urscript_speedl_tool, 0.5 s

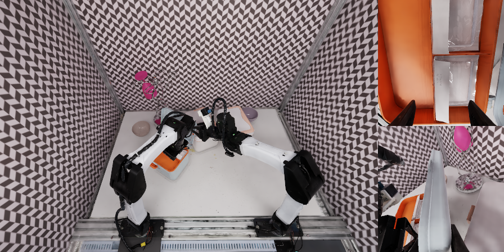R 2 640 503, -83 30 48, 56 32 77, 24. L -95 722 415, -17 97 15, 58 -2 81, 66. Camera 878, -3 78 63, 100 3 0

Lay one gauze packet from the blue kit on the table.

speedl(in_tool([0.000, 0.000, 0.000, 0.00, 0.01, 0.00]), a=5) # right
rq_move(207) # right
speedl(in_tool([0.001, 0.000, 0.001, 0.00, 0.01, 0.00]), a=5) # left
rq_move(74) # left
